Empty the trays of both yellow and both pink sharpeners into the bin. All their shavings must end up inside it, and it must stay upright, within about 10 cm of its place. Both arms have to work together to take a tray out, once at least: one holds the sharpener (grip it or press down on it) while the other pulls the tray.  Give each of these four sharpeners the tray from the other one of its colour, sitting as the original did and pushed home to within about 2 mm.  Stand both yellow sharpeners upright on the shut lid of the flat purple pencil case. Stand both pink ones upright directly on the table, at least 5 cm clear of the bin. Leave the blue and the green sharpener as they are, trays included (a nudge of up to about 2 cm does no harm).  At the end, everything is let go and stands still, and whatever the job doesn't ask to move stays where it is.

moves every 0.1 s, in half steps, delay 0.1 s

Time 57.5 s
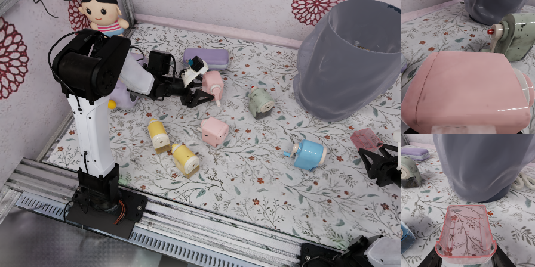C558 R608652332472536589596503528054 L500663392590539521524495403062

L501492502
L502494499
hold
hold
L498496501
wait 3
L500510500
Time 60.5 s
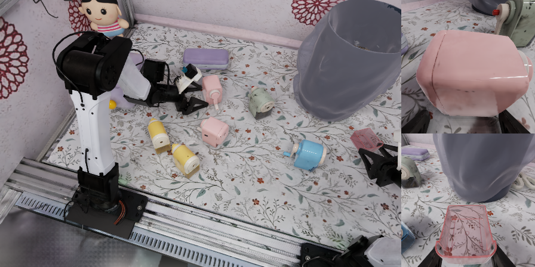C558 R608652332472536589596503528054 L494669392589539523527495404073

L469400482500508506508
L481386479495508512508
L490382482492498515509
L495386485491488517505
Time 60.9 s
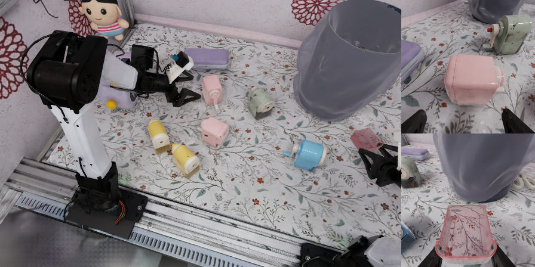C558 R608652332472536589596503528054 L489655391588542523526498404081

L507430481485458519500
L519466481477430522500
L528488483475404520500
L523492499477382520500
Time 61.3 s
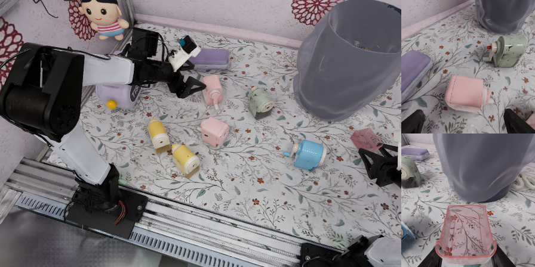C558 R608652332472536589596503528054 L493643387579551534541498409085

L514488517480366517500
L501488525482356516500
L492484528481352512500
L487488527482350510500
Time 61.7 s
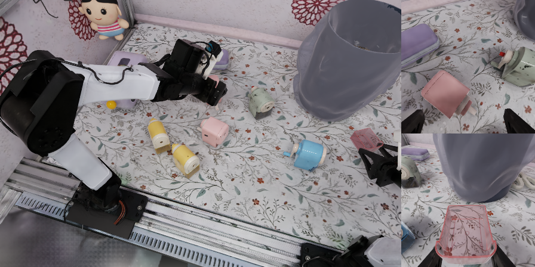C558 R608652332472536589596503528054 L506644382548565559580496440085

L476502516482360510500
L465508502483370512500
L452506494487396512500
L446498489491420513500
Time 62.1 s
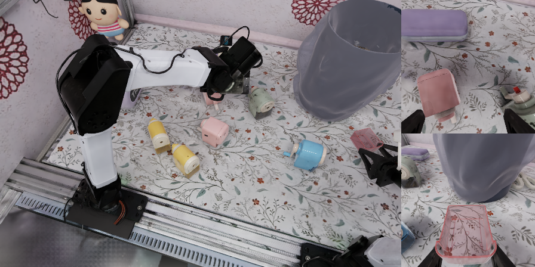C558 R608652332472536589596503528054 L514645386507574567600495495085

L441492487496448514500
L451486490500468513500
L460484493504482511500
L472484498505488509500
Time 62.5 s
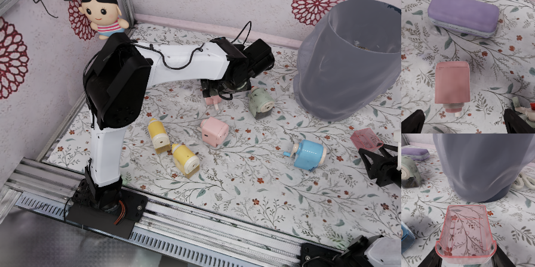C558 R608652332472536589596503528054 L511646386489576564598497520085

L478482503505492509500
L484482503504496507500
L490488503
L496494499
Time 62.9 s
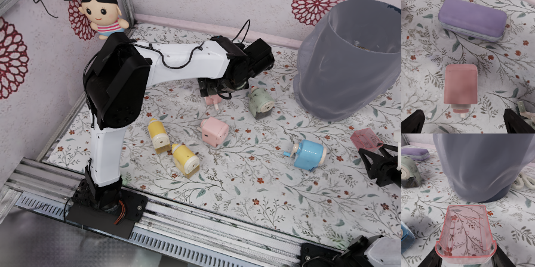C558 R608652332472536589596503528054 L508644386484575564597500524085

hold
hold
hold
hold
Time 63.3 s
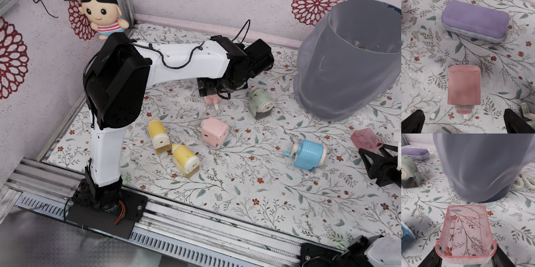C558 R608652332472536589596503528054 L507644386483574565597501525085

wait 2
R500514500 L499510509
R500526500 L497520518
R498554501 L491550532
R498574499 L481582546
R500570500 L479602540497504503500
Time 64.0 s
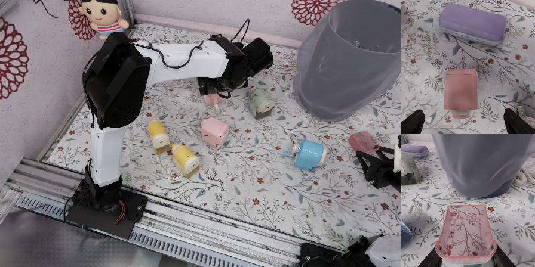C558 R608658332472537589596505528054 L507645388484574566597499525085

R505554503504500493490 L488608529495504504500
R509530508509500489490 L502588512496506499500
R509522508509500489490 L510568505497506497500
R506512505506500492490 L507546502497506497500
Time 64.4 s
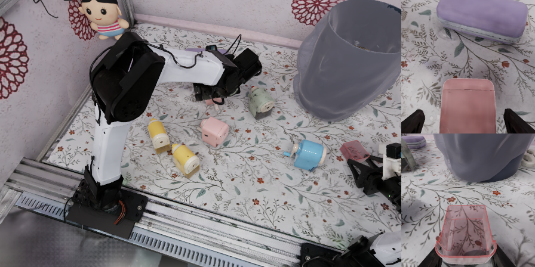C558 R608668331471537588596507529054 L504658393482573566597501525085

R502506501503500495490 L504536499496504499500
R499508498 L501532496494504500492
R499508496 L496532495492504502492
R499508496 L496534493492504502485
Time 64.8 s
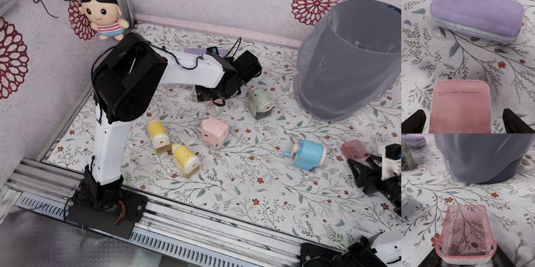C558 R609668332472535589596503529054 L505659394484572567597499524080

R499508496 L493534492490504503489
R499508496498502499521 L494530494492502502460
R499508496498502499521 L495518497494502502462
R497508497498500501517 L499508498498500501476
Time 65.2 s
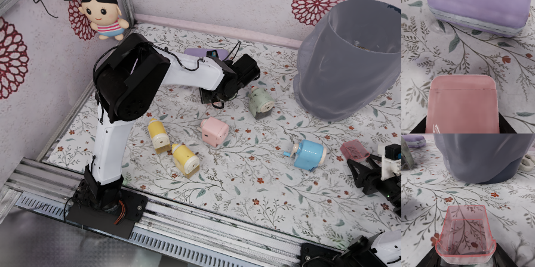C558 R608668332472536589596503529065 L505662393484574565597501523055

L498508499498500501475
R502486499 L499492496498500501475
R503470497 L498478494
R506432494 L500450487498516501490
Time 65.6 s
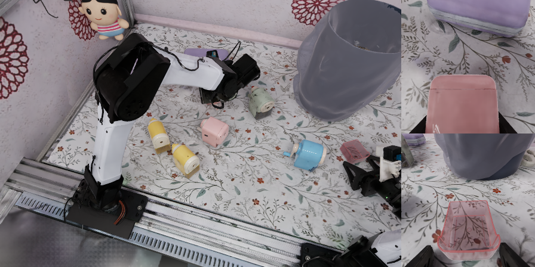C558 R608669331472537589596504529074 L505662393484574565597501523055

R505402490 L502422480499530498490
R500378494 L503396463499560498490
R491376497496498507500 L507374456503582495490
R479380498492496515500 L518362455508602491490
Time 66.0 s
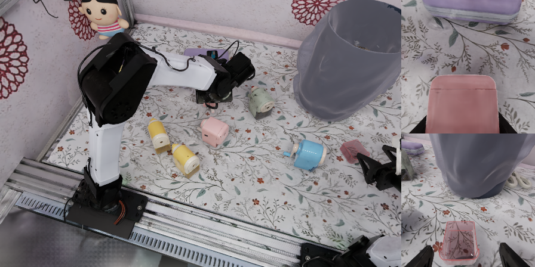C558 R611652331476535591596495527074 L503658387493578562600505506055

R475384499489496520500 L526360456511614488490
R456404499489494520500 L533376452511622488490
R437422498489492520500 L535388445512626490490
R398460496489486520500 L537402436510630491490
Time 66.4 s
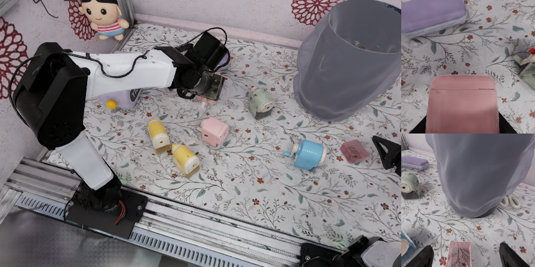C558 R610633332475534590596494529074 L501643379527579555590500456055

R374480497492480515500 L534412427510632491490
R351496498493476512500 L529420418507634489490
R340508497493476512500 L529416416509634487490
R343506500497480509500 L531414415509636481490
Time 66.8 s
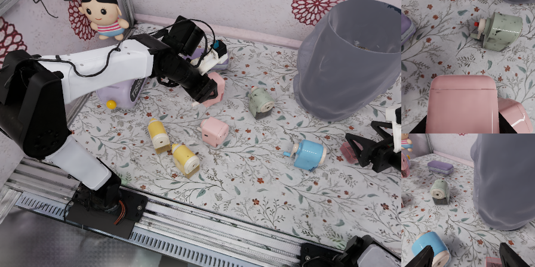C558 R588630332459535584590499544074 L500637371552581528551496414055

R349498506500482506500 L527428412509636481490
R357492512504486505500 L519454406504636484490
R362488519506488505500 L509466399500634485490
R364486521508492506500 L504466403500622485490
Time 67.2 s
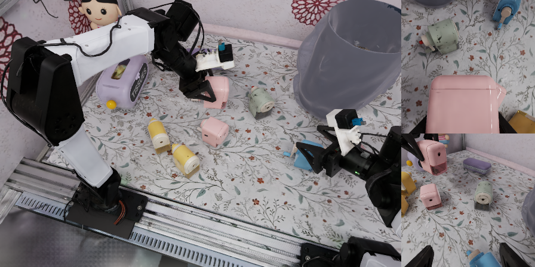C558 R558634331442537572578502562074 L501632363561579491491495401055

R363482525510492505500 L499464408497612484490
R371480529511494507500 L497462421497586484490
R376472532513496509500 L496462432495564485490
R398452548518500511500 L498462444494540487490
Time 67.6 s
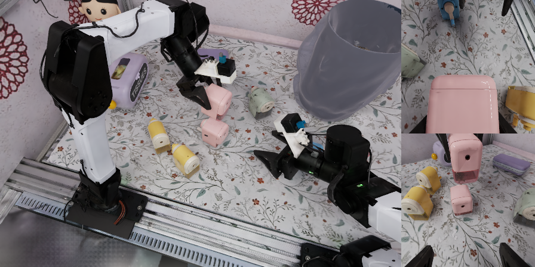C558 R533640330432542560568504574074 L500633357551578463444496417055

R412430560524504516500 L502458458495522489490
R436428566522508516500 L507460469495512489490
R454436556519508515500 L509462474493506490490
R470442538514506512500 L509462476493504492490
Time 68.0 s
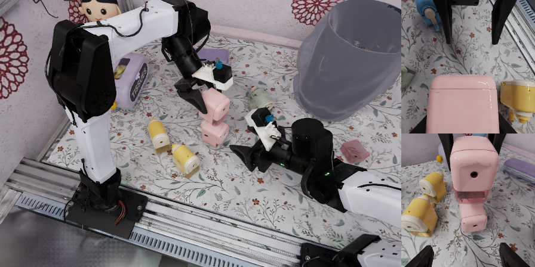C558 R520640336431540560566502575074 L499632354547577457435497424055

R480448525512504513500 L510462478493502492490
R486452517512504511500 L509468481494502494490
R489458512509502510500 L506478486496500495490
R488462510509502510500 L501486491
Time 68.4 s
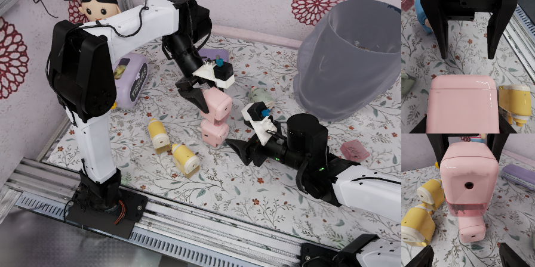C558 R518638339431538561567501574074 L500629351548575454433497426055

R488462510509502510500 L499490496
R490464509509502508500 L498492499
R494472508506502506500 L498494501
R497482505 L498494501
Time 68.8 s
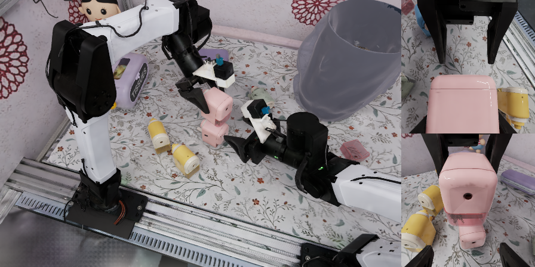C558 R517634340430535563567501574074 L501628351549574453433497426055

R500492500
hold
hold
hold
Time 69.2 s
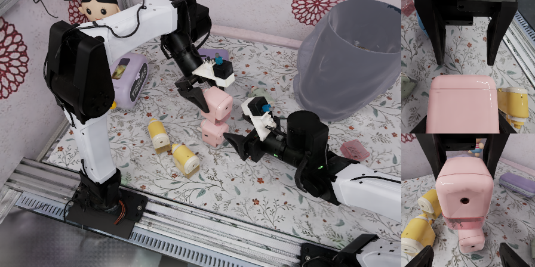C558 R517633340430533564568501574074 L500627351549574454433498426055

hold
hold
hold
hold
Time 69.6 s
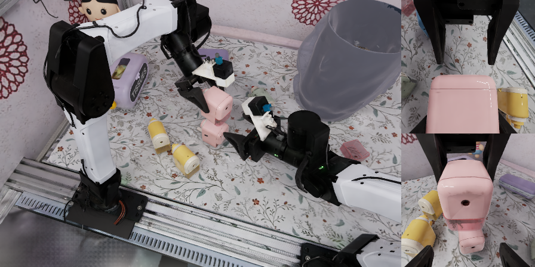C558 R517633340430532564568501574074 L500627351549574454433498425055

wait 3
R494502506
R487502512500496500500
R475502522
R468506531498494499500
R469506528
R472504523
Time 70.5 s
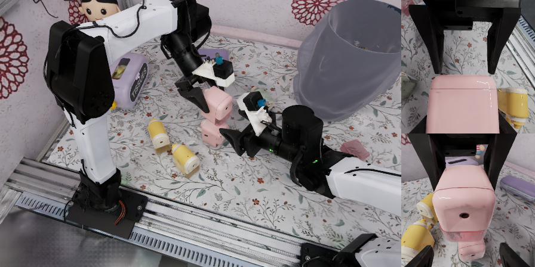C558 R514632343430533563567501574074 L500627351549574454433498425055

R477506515
R479510515
R487510512
R490508509
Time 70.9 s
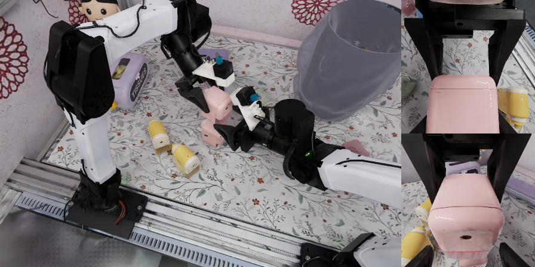C558 R511632346429533562566501575074 L501627351549574454433498425055

R495508506
R495508506
R495508506
R495508506
R497508503
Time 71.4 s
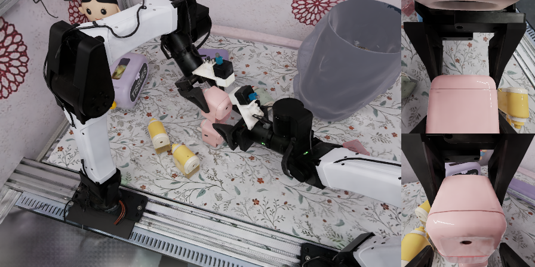C558 R510632346429533562566501575074 L501627351549574454433498425055

R499504502
hold
hold
hold
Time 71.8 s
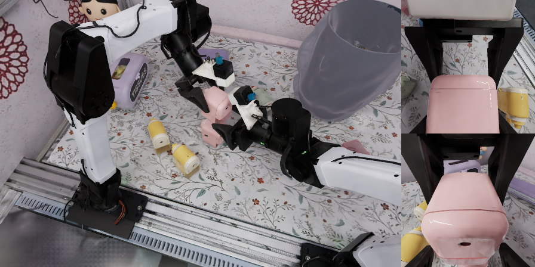C558 R510633347429533562566501575074 L500627351549574454433498425055

hold
R500500500500498500460
R500500500500498500460
R500500500500498500478
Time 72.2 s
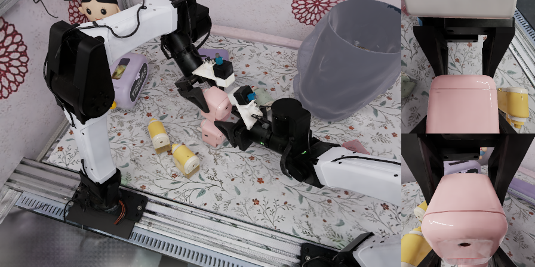C558 R510633347429533562566501575055 L500628351549574454433498425055

R499500498500498500480
R499500498500498500480
R499500498500498500480
R503500495
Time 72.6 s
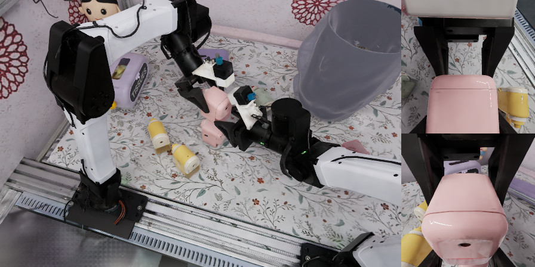C558 R510633347429533562566501575054 L500628351549574454433498425055

R505500490
R516500483
R525500473
R539500463
R547500456
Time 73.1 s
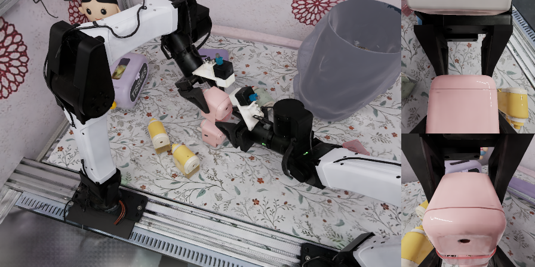C558 R511632346428533561565502576054 L501627350549573454433498426055

R550504453 L497502503
R554508450 L489508512502498506490
R552512453 L484510517504496507490
R544506459 L495504504
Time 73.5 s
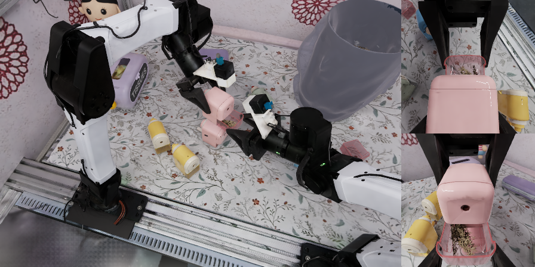C558 R518632339428532561565502576054 L501627351550573454433498425055

R533504471 L504500493
R525504478 L506498492
R518512484 L508496491
R514524485494502495490 L508496491
